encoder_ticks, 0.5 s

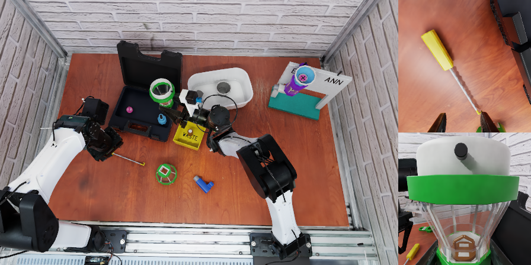R joints 31 130 70 74 -39 11, 431 79 193, 32 93 18, 95 -32 -4, 44. L joints -5 94 67 -60 3 -51, 297 264 87, 4 -7 -100, 71 -70 7, 36. Camera 67 -30 911, 34 0 -94, 2 -100 1
2404,3532,2849,2893,1603,2171,44,1992,3121,2812,1366,2088,1462,36

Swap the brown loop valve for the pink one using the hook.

2404,3532,2849,2893,1603,2172,0,2104,3204,2859,1339,2133,1382,36
